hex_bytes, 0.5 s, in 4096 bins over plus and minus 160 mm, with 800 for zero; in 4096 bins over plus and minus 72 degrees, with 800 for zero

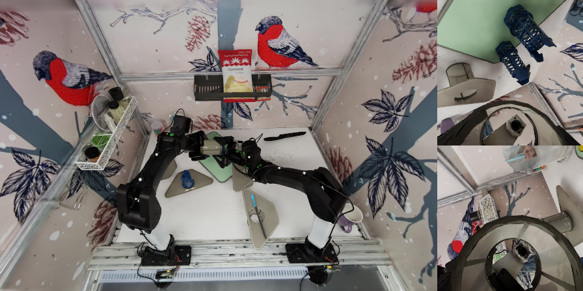R -27 632 523, -82 9 56, -10 95 -29, 88. L -69 640 530, 56 71 42, -6 -47 88, 75. Camera 880, -2 76 65, 100 2 0

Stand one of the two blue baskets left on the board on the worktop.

9F687260A71F92E6A90008117E47067F08A388235E
